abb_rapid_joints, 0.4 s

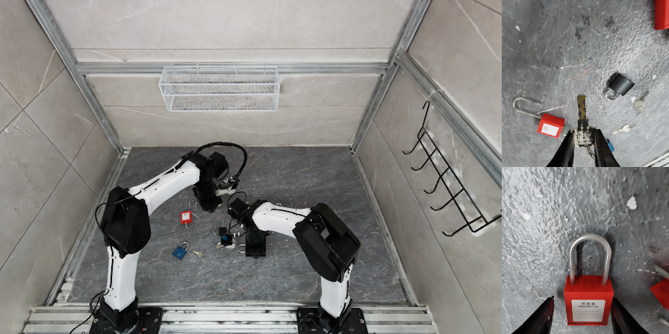R joints 45 107 65 -49 1 -45, 224 -82 23, -1 -2 -100, 100 0 -1, 52. L joints -33 120 105 -74 0 24, 342 85 106, -1 1 -100, -83 -55 0, 21. Camera -120 -65 880, 65 0 -76, 0 -100 0
T_ROB_R: MoveAbsJ [45.2,106.6,64.8,-49.1,0.9,-44.7], vmax, fine, tool0;
T_ROB_R: g_MoveTo 51.7;
T_ROB_L: MoveAbsJ [-32.9,120.3,104.6,-74.2,0.0,23.9], vmax, fine, tool0;
T_ROB_L: g_MoveTo 21.3;

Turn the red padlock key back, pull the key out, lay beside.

T_ROB_R: MoveAbsJ [39.1,98.5,68.7,-59.4,0.8,-42.1], vmax, fine, tool0;
T_ROB_R: g_MoveTo 52.7;
T_ROB_L: g_MoveTo 15.7;
